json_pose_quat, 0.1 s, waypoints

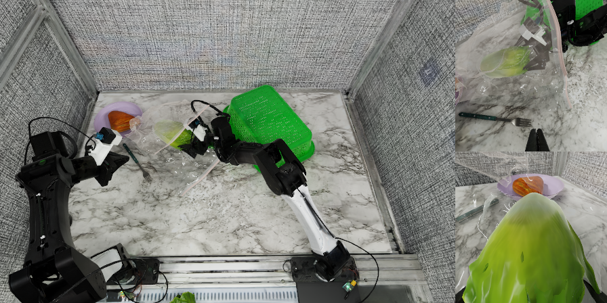R 477 152 40, 32 91 -28, 94 -33 0, 90. L 276 295 225, 57 -59 -57, -72 -70 1, 0. Camera -106 13 894, 52 -2 -85, -2 -100 2
{"right": {"position": [0.477, 0.152, 0.040], "rotation": [0.347, -0.652, -0.463, -0.491], "gripper": 0.090}, "left": {"position": [0.276, 0.295, 0.225], "rotation": [0.182, 0.818, -0.343, 0.424], "gripper": 0.000}}

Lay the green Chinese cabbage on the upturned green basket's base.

{"right": {"position": [0.477, 0.152, 0.038], "rotation": [0.345, -0.655, -0.461, -0.488]}, "left": {"position": [0.276, 0.294, 0.225], "rotation": [0.182, 0.818, -0.342, 0.425]}}
